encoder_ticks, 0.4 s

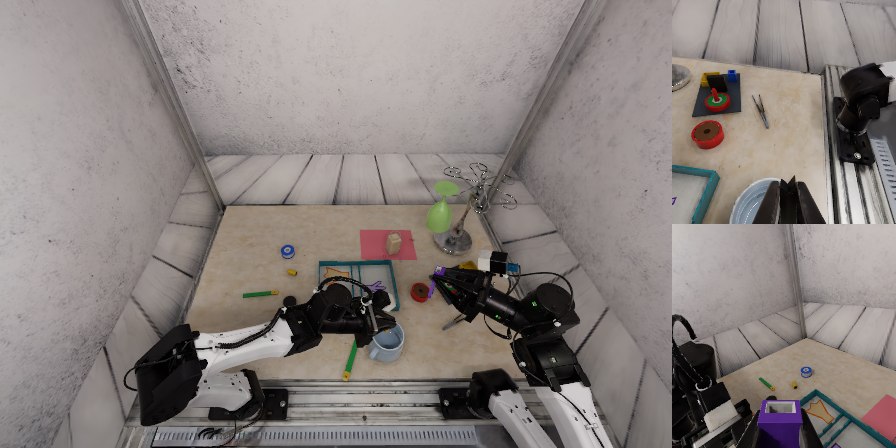R joints 8 26 38 -9 -49 13, 177 -151 363, 56 83 4, 82 -54 -16, 23. L joints -60 71 37 14 23 3, 143 -60 201, 11 -93 -34, -99 -15 7, 9. Camera -144 76 886, 67 0 -74, 0 -100 0
2142,2347,2484,1946,1493,2190,23,1368,2860,2469,2203,2306,2085,9

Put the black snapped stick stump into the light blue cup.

2127,2353,2480,1949,1475,2195,0,1355,2936,2495,2173,2261,2133,0
